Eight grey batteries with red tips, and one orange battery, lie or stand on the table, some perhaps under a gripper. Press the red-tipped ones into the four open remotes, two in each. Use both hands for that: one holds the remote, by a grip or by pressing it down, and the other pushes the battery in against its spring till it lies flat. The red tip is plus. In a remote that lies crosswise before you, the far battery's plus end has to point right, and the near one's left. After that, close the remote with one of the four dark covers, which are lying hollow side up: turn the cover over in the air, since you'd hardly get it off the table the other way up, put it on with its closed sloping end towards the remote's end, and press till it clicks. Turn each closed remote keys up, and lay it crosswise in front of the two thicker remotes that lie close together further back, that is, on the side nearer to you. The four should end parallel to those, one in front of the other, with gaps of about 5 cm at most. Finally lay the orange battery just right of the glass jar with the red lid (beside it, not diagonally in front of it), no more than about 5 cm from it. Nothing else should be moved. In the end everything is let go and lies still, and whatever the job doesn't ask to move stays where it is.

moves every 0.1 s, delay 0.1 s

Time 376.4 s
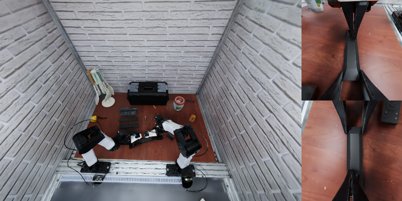C550 R506727333455588486478504597003 L482730330582554519524497403041

R509488509503499501500
R505495506503498501500
R499501502503497501500
R498505501503497501500
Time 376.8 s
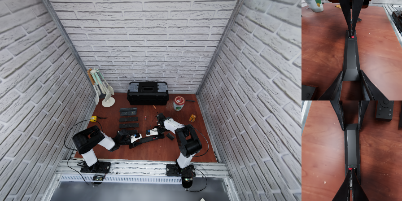C550 R509726335455588487480504598003 L482730330582554519524497403041

R502509499501498499500
R506512496500498496500
R515518493498498490500
R524525489497498485500
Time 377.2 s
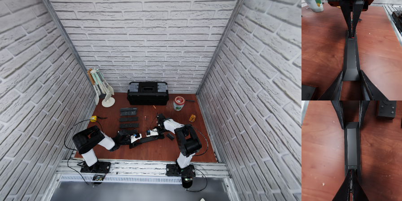C550 R509728335455588487480504598003 L482730330582554519524497403041

R517514493500498489500
R509502497502498495500
R502492501504498499500
R495482505507497503500
R506474506506497497523
R516468506504497491523
R516472505503498490513
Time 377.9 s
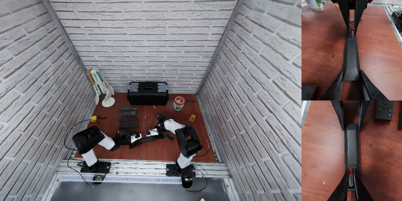C550 R509725335455588489479502598018 L482730330582554519524497403041

R514482503502498492500
R511491497501498494500
R508493498501498495500
R506493501503498496500
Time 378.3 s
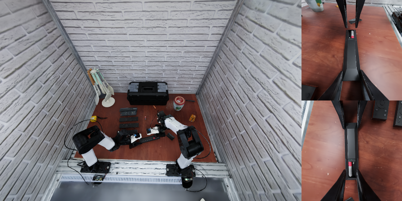C550 R511721336459590488479503598025 L482730330582554519524497403041

R505492502504498497500
R503492503504498498500
R501493503503498499500
R500496502
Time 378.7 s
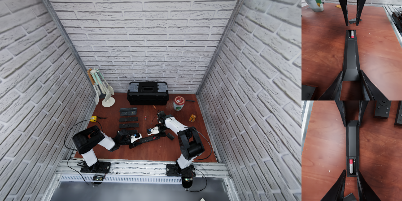C550 R513720336461592489478502598025 L482730330582554519524497403041

hold
hold
hold
hold
